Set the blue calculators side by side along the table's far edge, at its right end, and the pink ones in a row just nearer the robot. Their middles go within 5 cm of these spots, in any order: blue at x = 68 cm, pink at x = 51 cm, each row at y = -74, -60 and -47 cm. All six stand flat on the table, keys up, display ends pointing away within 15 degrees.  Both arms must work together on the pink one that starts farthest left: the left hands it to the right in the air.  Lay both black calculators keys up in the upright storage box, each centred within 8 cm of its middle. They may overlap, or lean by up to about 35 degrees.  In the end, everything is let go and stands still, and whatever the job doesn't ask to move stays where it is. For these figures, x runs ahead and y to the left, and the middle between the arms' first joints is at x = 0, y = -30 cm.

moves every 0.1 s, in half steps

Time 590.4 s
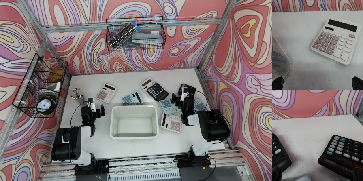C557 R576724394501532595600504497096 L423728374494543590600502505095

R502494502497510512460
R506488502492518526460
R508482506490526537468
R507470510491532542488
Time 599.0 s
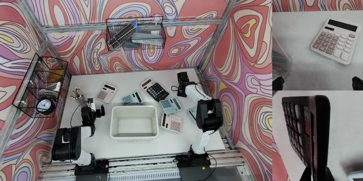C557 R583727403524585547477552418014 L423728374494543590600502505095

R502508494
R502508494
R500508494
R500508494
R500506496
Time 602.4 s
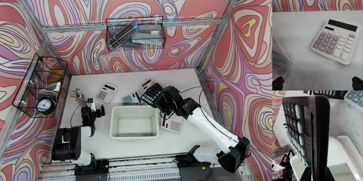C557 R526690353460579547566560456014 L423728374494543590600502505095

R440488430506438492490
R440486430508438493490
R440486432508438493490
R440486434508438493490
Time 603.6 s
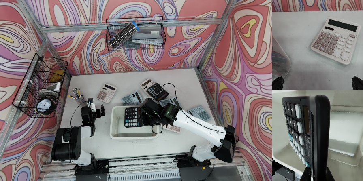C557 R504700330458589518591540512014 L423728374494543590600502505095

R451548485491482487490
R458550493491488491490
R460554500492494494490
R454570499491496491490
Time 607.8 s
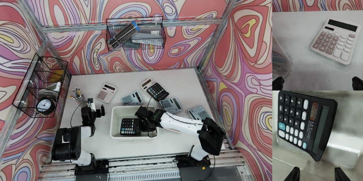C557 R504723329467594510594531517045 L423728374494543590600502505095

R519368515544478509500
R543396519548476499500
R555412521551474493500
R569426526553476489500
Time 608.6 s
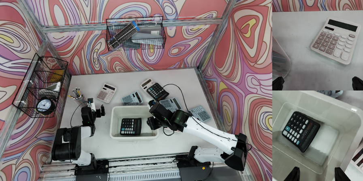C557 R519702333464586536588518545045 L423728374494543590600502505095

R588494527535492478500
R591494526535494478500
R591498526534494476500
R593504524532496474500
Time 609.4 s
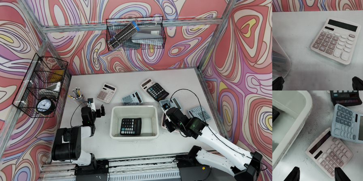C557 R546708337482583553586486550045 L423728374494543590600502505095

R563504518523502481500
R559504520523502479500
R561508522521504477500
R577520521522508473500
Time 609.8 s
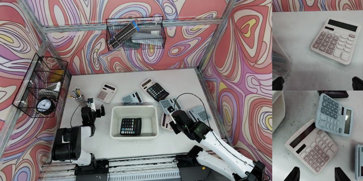C557 R557713338493581558584473548045 L423728374494543590600502505095

R559508518519506481500
R557508520519506481500
R561512522519508479500
R573524520520510473500
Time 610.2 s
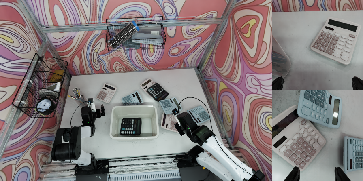C557 R568719338504579562582462543045 L423728374494543590600502505095

R553510517519506479500
R553508523519508479500
R556508528519510479500
R564518528517514477500
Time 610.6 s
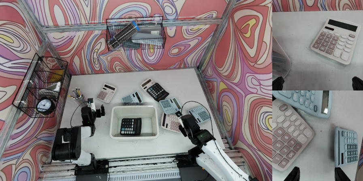C557 R578725339516576563579452538045 L423728374494543590600502505095

R553512525517512479500
R538500532519508485500
R530494536519506489500
R528494538519506491500
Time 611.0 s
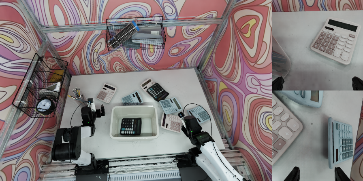C557 R584730340524573564577446533045 L423728374494543590600502505095

R520494535516504493500
R514494531514502495500
R510490531514502497500
R510490529514502499500
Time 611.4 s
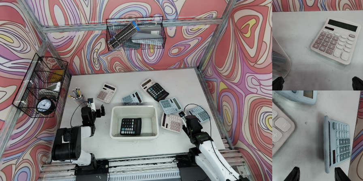C557 R587732343528571564575442531045 L423728374494543590600502505095

R508492527514502499500
R509492525512502499500
R505490522512502499500
R501486520512502501500
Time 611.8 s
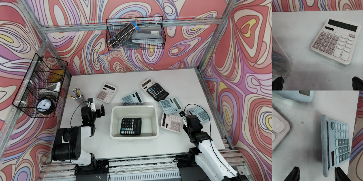C557 R589733344530570564575441530045 L423728374494543590600502505095

R499484518512500501500
R499484516512500501500
R499484514510500501500
R499484514510502503500
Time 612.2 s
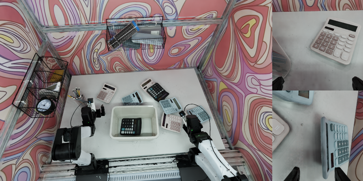C557 R589733345530569566574440529045 L423728374494543590600502505095

R499486512510502503500
R501488510508502502500
R502492506
R500496502
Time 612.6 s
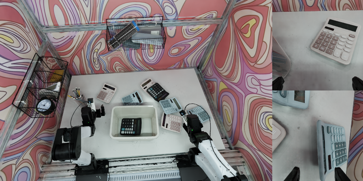C557 R589732346530567568575440527045 L423728374494543590600502505095

hold
hold
R510502507490488499508
R521506513480478497508
R523512523478470497500
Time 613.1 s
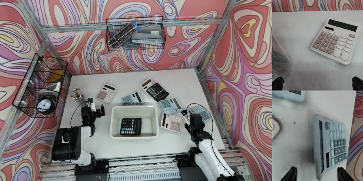C557 R592733345530570565575441529052 L423728374494543590600502505095

R508514537480462497500
R493514544490466499500
R491512546500474500500
R493506546506482498500
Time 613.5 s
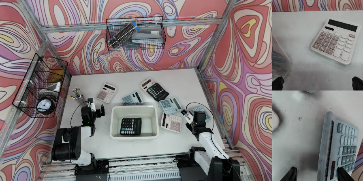C557 R594739349523578558571445545052 L423728374494543590600502505095

R497504544510488499500
R500506538508492498500
R502508530506494500500
R501504520504496500500
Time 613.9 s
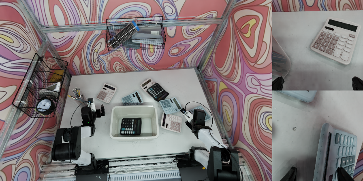C557 R595741354522576561569444546052 L423728374494543590600502505095

R499500514
R496498508
R496500504
R496502502
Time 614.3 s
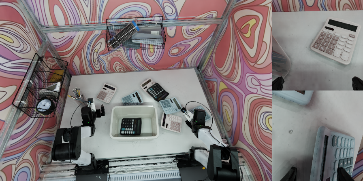C557 R595741355522575562569443545052 L423728374494543590600502505095

R496504502
R496504502500496500460
R496502500500498500460
R498500500500498500465
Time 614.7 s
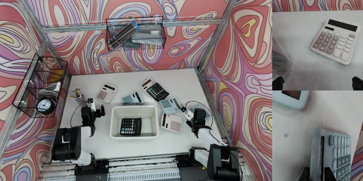C557 R596739357523573565568440543017 L423728374494543590600502505095

R495512490494498504482
R495518484490500503484
R491526477486498505486
R491526477486498505486
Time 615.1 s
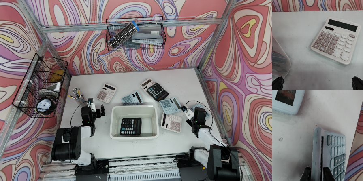C557 R596737358523570567567439541014 L423728374494543590600502505095

R493524478486500505486
R491502477486498505490
R493482478488498505490
R497456480488504505490
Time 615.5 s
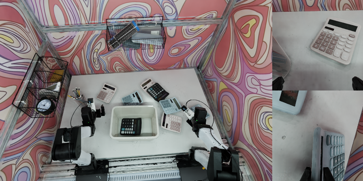C557 R595736357521573565568441544014 L423728374494543590600502505095

R503434488492510505490
R506442498496512502490
R512456507504512498490
R513462517512510495490
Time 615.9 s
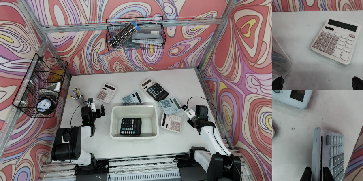C557 R594732353519580556571449549013 L423728374494543590600502505095

R515466521514508495490
R515464525516508493490
R515464525516508493490
R515466523516506493490
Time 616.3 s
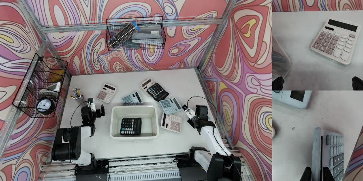C557 R594732353519581556572450548013 L423728374494543590600502505095

R513468523516504493490
R511468525516504495490
R509470525514502495490
R507474524514500497490
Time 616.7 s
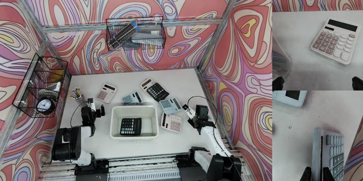C557 R595731353522579557572448546013 L423728374494543590600502505095

R505476522512500497490
R503484516510500499490
R501490510
R500496504
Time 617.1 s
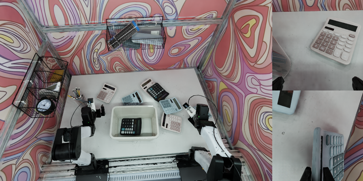C557 R596728355523576560572445543013 L423728374494543590600502505095

hold
hold
hold
R508488504498514504490
R517476511496530508490
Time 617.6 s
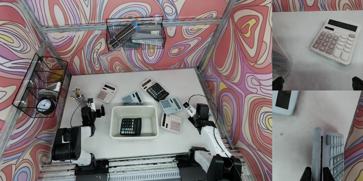C557 R596726357524575561573444540013 L423728374494543590600502505095

R525470516493544512490
R527480510489552515490
R526492500485556517490
R524500493483558517490
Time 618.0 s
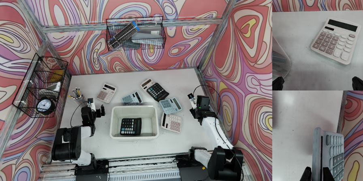C557 R600719363532577555583449522013 L423728374494543590600502505095

R522502493483558517490
R522502493483560515490
R521504491483560515490
R521506491483560513490
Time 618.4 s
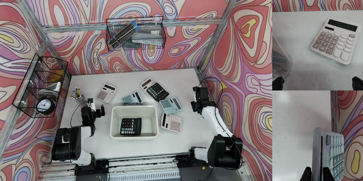C557 R603715367539581544590457499013 L423728374494543590600502505095

R519510487483560513490
R519514485483560513490
R517516485483560513490
R515516485483560511490
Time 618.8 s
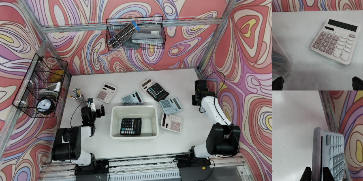C557 R605713371542585532590465475013 L423728374494543590600502505095

R515518483481562511490
R515520479481562511490
R516522475481562511490
R516524471479562509490
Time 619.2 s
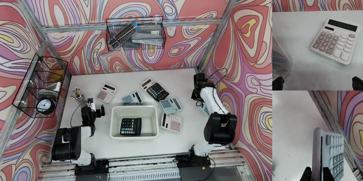C557 R606713375542588520583471452013 L423728374494543590600502505095

R516526469477562509490
R518526469477562509490
R518528463477562509490
R519528459475562509490
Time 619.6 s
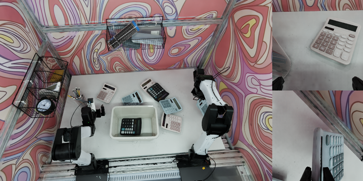C557 R608713379542590509568475431013 L423728374494543590600502505095

R513530457475562509490
R511532457475562511490
R507534452473562510490
R507532450473562512490
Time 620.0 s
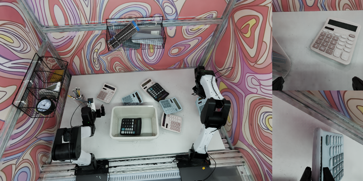C557 R610715380538592497547478414013 L423728374494543590600502505095

R505534448471562512490
R505536444471562512490
R497544448471546510490
R489550453471528508490
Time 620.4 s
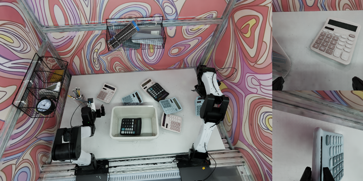C557 R612719381532594487525479406013 L423728374494543590600502505095

R482552461472516506490
R482554469474510504490
R484556475476506505490
R479556481478504505490
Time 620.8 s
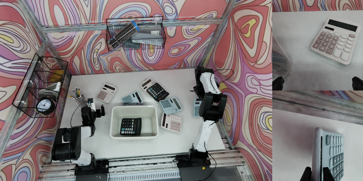C557 R611724381531594484521477405013 L423728374494543590600502505095

R477556483478502505490
R477564487480502505490
R479562485480504507490
R479568487482504507490
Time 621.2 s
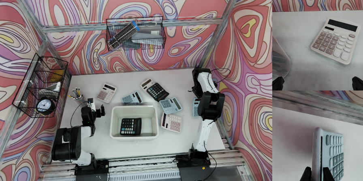C557 R610725382534592482521473406013 L423728374494543590600502505095

R481574489483506509490
R481580491483506511490
R481578491483506511490
R481582491485508513490
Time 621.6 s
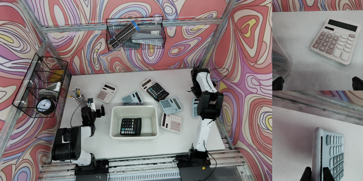C557 R610726382536591480522471407013 L423728374494543590600502505095

R480586493487508513490
R480590493487508515490
R478596497487508515490
R478598497487508515490
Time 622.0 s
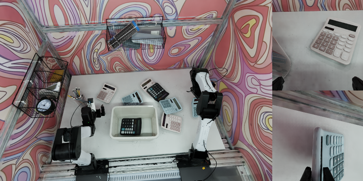C557 R609726383538590480522470407013 L423728374494543590600502505095

R478598497489508517490
R478594497489510517490
R480594497491510519529
R480594497491510519528
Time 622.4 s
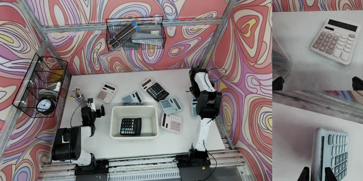C557 R608730386535592483522474406029 L423728374494543590600502505095

R483586489487508517522
R490552463479506511500
R496524462482506505500
R500508468486504501500
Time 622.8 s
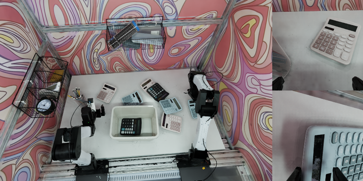C557 R606739386529594480521473406040 L423728374494543590600502505095

R502502474488500499500
R501500476488500499500
R501498482490498499500
R503498490494498498500
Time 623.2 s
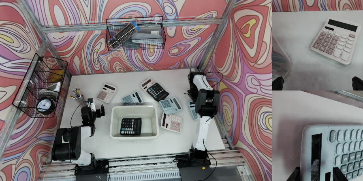C557 R606739383528593476521470407040 L423728374494543590600502505095

R502498496
hold
hold
hold
hold
